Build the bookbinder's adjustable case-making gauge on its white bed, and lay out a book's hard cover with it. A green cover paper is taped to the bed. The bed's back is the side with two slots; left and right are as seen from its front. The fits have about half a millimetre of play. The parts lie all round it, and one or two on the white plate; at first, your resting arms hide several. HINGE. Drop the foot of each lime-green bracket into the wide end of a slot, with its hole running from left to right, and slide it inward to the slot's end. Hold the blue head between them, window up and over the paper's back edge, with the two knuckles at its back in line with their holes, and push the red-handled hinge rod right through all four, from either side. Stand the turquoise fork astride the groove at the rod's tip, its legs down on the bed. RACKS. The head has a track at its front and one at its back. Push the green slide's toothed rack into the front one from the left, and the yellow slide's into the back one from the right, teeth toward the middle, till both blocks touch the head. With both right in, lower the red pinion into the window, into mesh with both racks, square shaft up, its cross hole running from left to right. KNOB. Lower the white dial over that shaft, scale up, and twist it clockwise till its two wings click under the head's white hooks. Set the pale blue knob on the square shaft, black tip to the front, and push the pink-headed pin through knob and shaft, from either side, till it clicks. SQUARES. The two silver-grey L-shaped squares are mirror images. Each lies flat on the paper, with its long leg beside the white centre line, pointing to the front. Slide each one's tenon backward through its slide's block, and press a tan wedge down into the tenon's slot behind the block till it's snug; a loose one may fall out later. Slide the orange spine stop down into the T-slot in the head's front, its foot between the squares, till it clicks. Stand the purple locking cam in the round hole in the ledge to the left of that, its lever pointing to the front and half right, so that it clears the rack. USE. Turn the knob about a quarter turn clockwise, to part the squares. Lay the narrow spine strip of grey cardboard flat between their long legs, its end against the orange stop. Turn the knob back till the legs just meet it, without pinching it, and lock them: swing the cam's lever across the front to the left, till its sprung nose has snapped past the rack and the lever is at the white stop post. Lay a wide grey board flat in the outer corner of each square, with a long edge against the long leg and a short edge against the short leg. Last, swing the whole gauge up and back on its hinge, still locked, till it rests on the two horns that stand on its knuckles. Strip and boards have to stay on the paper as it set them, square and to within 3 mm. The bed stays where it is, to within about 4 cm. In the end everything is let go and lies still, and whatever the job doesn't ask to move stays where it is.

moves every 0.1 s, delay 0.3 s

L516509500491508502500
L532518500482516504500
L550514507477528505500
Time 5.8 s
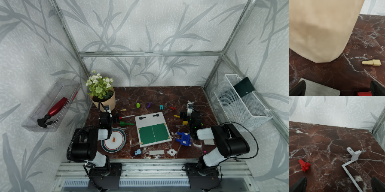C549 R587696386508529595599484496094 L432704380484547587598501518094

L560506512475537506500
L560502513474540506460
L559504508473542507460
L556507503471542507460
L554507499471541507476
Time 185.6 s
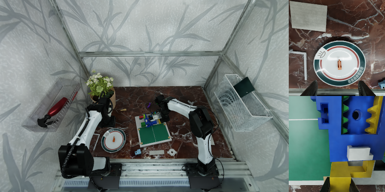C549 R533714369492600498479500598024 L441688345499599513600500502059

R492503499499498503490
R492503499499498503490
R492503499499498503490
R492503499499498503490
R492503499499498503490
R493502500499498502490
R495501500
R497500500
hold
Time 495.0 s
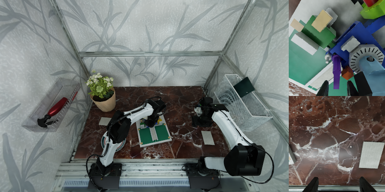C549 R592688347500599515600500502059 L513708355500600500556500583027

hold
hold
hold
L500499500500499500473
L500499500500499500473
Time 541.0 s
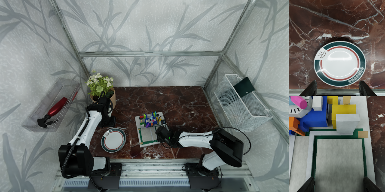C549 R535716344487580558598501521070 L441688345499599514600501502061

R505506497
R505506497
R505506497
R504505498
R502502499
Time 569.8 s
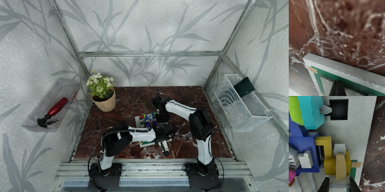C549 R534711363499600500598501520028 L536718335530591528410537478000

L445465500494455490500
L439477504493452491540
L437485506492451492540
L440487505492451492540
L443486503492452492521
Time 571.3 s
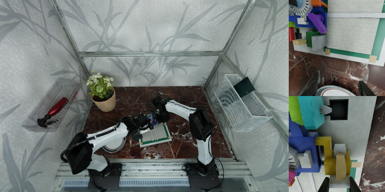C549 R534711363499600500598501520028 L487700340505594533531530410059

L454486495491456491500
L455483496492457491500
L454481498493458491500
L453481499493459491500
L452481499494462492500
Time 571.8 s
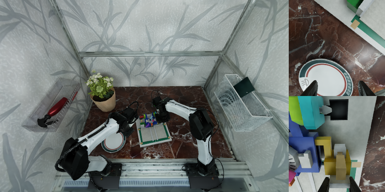C549 R534711363499600500598501520028 L466696342498598521582514444059

L452481500495465493500
L459483501496473495500
L466487502497479496500
L482492498498489498500
L493495495498495499500
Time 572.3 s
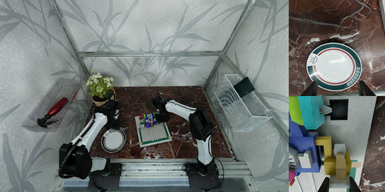C549 R534711363499600500598501520028 L445690346498599515600503492059

L500496493
L501496494
L502496495
L501496495
L501496496
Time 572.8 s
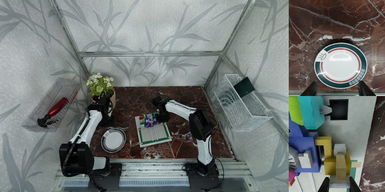C549 R534711363499600500598501520028 L440689346499599514600501502059

L500496497
L500497498
L500497499
L500498500
hold
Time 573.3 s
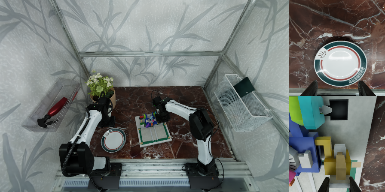C549 R534711363499600500598501520028 L440689345499599512600501503059

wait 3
R500499501
R499497502501500501500
R499495503
R498493503502500502500
R498492504503500502500
R498490504503500502500
R498487504504500502500
R498485504504500503500
R498485504504500503500
R498485504504500503500
R498485504504500503500
R498485504504500503500
R498487503504500502500
R498489503503500502500
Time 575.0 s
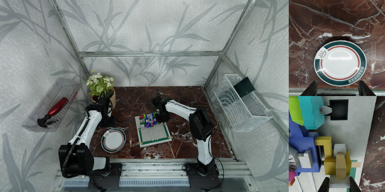C549 R534710363499600501598501520028 L440688345499599513600501503059

R498490503503500502500
R498493502
R499496502
R499498501
hold
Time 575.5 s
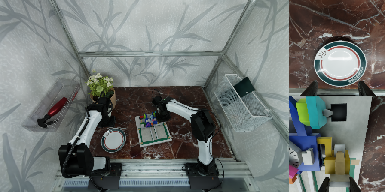C549 R534708364498600503598502520028 L440688345499599513600501503059

hold
hold
hold
hold
hold
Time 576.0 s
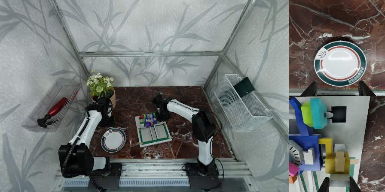C549 R534707364497600504598502520028 L440688345499599513600501503059

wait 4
R501498501500499498500
R502495501499499496500
R501489505501499497500
R499485509503499498500
R499485511504500499500
R498485513505500499500
R498484517506500500500
R497483520507500500500
R496485523507499500500
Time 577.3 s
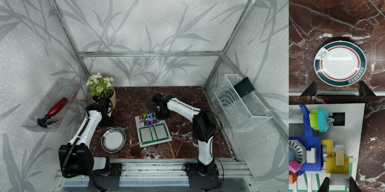C549 R533702366498600506598501521028 L440688345499599513600501503059

R495486525508499500500
R495489526508499500500
R495494526507499500500
R494497528507500499500
R493496532509500500500
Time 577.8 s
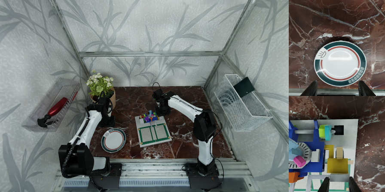C549 R532695371495599513598502521028 L440688345499599513600501503059

R492497536510500500500
R492498538511500500500
R491500542512500501500
R490502544513500501500
R489505546513501501500
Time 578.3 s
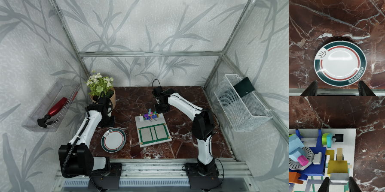C549 R531692377494598517598502522028 L440688345499599513600501503059

R489507548514501501500
R489510546514502502500
R491515540511502501500
R498529522502501496507
R502535512497501494500
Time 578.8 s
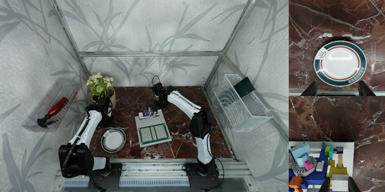C549 R528686388489594531597504522025 L440688345499599513600501503059

R500500500500500500500
R500500500500500500507
hold
R500506500
R501514499497500498507
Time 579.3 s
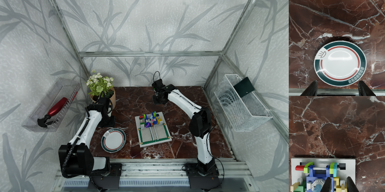C549 R526683393486591538597506522021 L440688345499599513600501503059

R501518499496500497500
R501518499496500497500
R501518499496500497507
R501518499496500497500
R501518499496500497500
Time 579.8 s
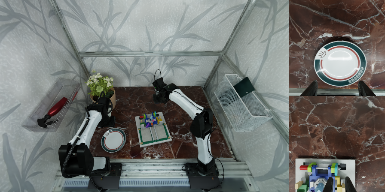C549 R526680394484590541597507522018 L440688345499599513600501503059

R501517499496500497507
R501516499496500498500
R501512498497500498500
R501506498498500499507
R502502498
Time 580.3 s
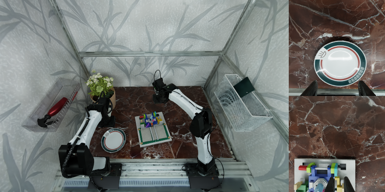C549 R526683394485591539597506522013 L440688345499599513600501503059

R502502498
R501501498499500500507
R501501498
hold
R501501499500500500507
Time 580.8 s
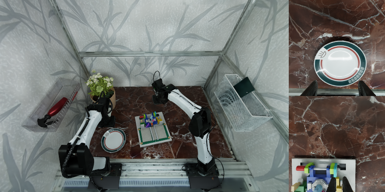C549 R526684394486591538597506522009 L440688345499599513600501503059

hold
hold
R500497501501500500507
R499496501
R499496501
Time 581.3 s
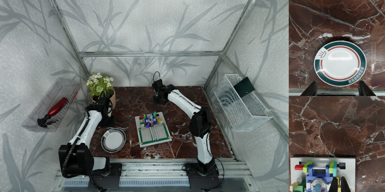C549 R526685393487592537597505522006 L440688345499599513600501503059

R499496501501500500507
R499496501
R499497501
R499497501501500500507
R500497501
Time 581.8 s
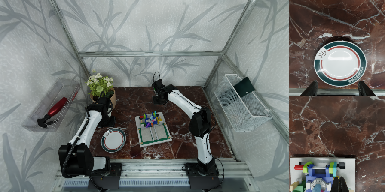C549 R526685393487592537597505522001 L440688345499599513600501503059

R500497501
R500497501
R497496498508502503540
R495496494515503506540
R503504473519504507525
R504502459523505509500
R506503449525505510500
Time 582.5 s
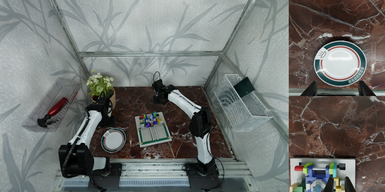C549 R527687392487591539598504522039 L440688345499599513600501503059

R506505448525505511500
R506517456521504509500
R505528462516503508500
R504530482509502504500
R504527495504502502500
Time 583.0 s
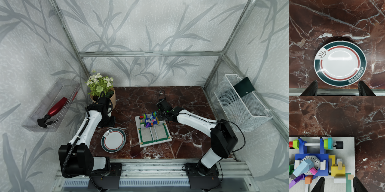C549 R533695368485583553597503523041 L440688345499599513600501503059

R500511506503503503500
R499507506503502502500
R501508502
R503508501
R504509500
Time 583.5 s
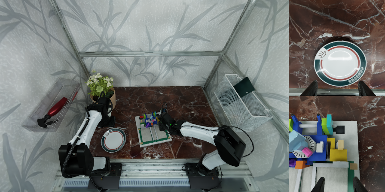C549 R535704360483579559597503524041 L440688345499599513600501503059

R504509500
R504508499
R502504500
hold
hold
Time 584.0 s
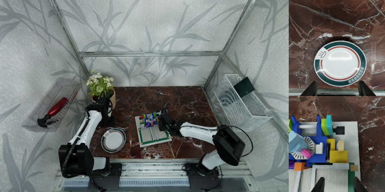C549 R535706360483578560597503523041 L440688345499599513600501503059

hold
hold
hold
R499503503500500501500
R497505506
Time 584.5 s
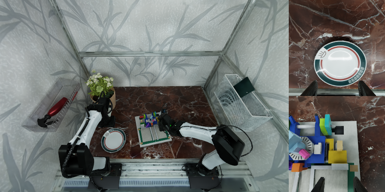C549 R535706360483578560597503522041 L440688345499599513600501503059

R496509508
R496511509
R496509508
R496507507
R495505505
R495505503
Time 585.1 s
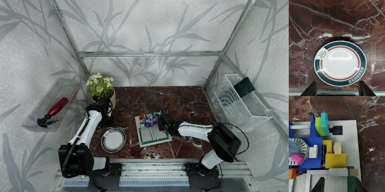C549 R535709362485578560598503521041 L440688345499599513600501503059

R495505502499497500500
R496505501
R497503500
R496501500
R496499500
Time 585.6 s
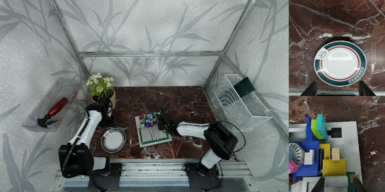C549 R535712364485578561598503520041 L440688345499599513600501503059

R496499500
R496499500
R496499500
R496499500
R496499500
R497499500
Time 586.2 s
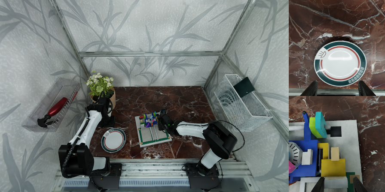C549 R535712364485578560598503520041 L440688345499599513600501503059

hold
hold
hold
hold
R499499500
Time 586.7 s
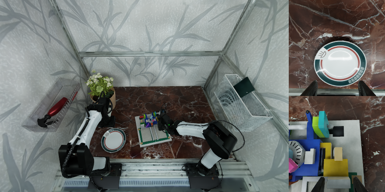C549 R534712364484578560597504522041 L440688345499599513600501503059

R498499500500501500495
R498499500500501500495
R499499500500501500490
R500498500500501500490
R500498500500501500490
R500499500500501500490
R501499500500501500490
R501499500500501500495
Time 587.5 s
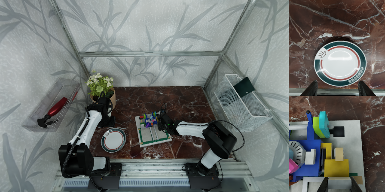C549 R534713364483579560597504522029 L440688345499599513600501503059

R501499500500500499495
R502498499499500499495
R503497499498500499505
R503496499498500498500
R503494499497500498500
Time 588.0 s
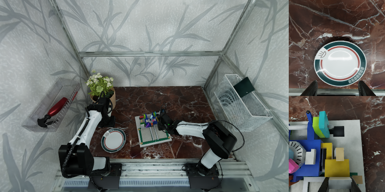C549 R534712364484579559598504522028 L440688345499599513600501503059

R503492499496499498500
R503490499496499499500
R501488500496499499500
R501485501496499500500
R500483502495499500500
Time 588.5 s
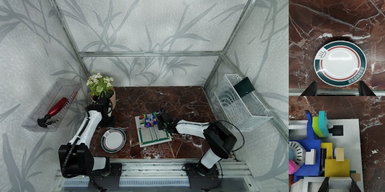C549 R535711364486581557598502521028 L440688345499599513600501503059

R500480504496499500500
R500478506497499500500
R499476508498498500500
R499474510499499501500
R498472513500499501500
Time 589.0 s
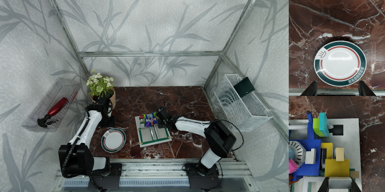C549 R534709364487585550598502521028 L440688345499599513600501503059

R497470515501499502500
R495468519503499503500
R493466523506500504500
R493468522508500505500
R493469522509500505500
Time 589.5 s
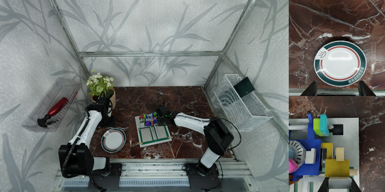C549 R534707365490590542598501522028 L440688345499599513600501503059

R493470521510500506500
R493470521511500506500
R493470521511500506500
R493470521511500506500
R493471521511500506500
